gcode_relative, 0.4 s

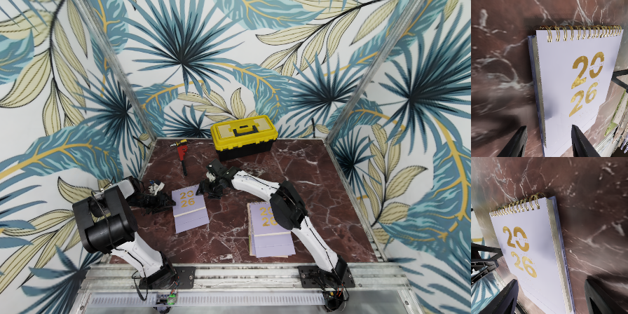R 327 203 35, -7 66 -75, 4 -75 -66, 68. L 274 354 33, 16 -58 -80, 22 -77 60, 47. Camera -35 58 797, 62 -2 -78, -1 -100 1

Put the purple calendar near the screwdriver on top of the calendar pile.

T1 G91 G1 X-1.4 Y4.7 Z-7.8 A0.0 B0.1 C0.0 S68.2
T2 G91 G1 X1.0 Y-6.1 Z-8.6 A0.0 B0.1 C0.0 S47.2
